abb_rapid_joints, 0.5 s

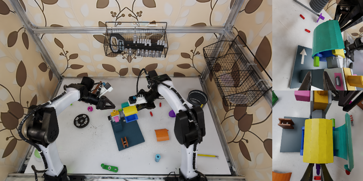R joints 20 115 105 -73 -35 -91, 350 -70 173, -11 58 -81, 93 35 13, 13. L joints -12 112 86 -50 58 31, 365 78 166, -6 -86 -51, -76 -29 59, 18. Camera -112 -78 901, 63 3 -78, 2 -100 -2
T_ROB_R: MoveAbsJ [20.0,115.4,105.0,-72.5,-35.3,-90.8], vmax, fine, tool0;
T_ROB_R: g_MoveTo 12.6;
T_ROB_L: MoveAbsJ [-12.0,111.9,86.0,-50.2,58.5,31.1], vmax, fine, tool0;
T_ROB_L: g_MoveTo 18.4;

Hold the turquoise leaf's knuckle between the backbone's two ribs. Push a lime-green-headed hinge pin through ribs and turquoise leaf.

T_ROB_R: MoveAbsJ [20.8,115.1,105.4,-72.3,-36.6,-90.9], vmax, fine, tool0;
T_ROB_R: g_MoveTo 11.7;
T_ROB_L: g_MoveTo 16.2;
